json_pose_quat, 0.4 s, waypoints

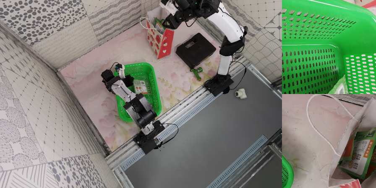R 399 -88 361, 60 22 -77, 31 -95 -3, 30. L 337 195 105, 16 -73 -66, -42 -65 63, 1. Camera -15 389 1033, 24 -19 -95, -59 -81 1
{"right": {"position": [0.399, -0.088, 0.361], "rotation": [0.068, -0.929, -0.142, -0.334], "gripper": 0.030}, "left": {"position": [0.337, 0.195, 0.105], "rotation": [0.380, 0.895, -0.169, 0.160], "gripper": 0.001}}

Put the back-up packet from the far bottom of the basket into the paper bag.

{"left": {"position": [0.346, 0.216, 0.187], "rotation": [0.390, 0.893, -0.166, 0.153], "gripper": 0.000}}
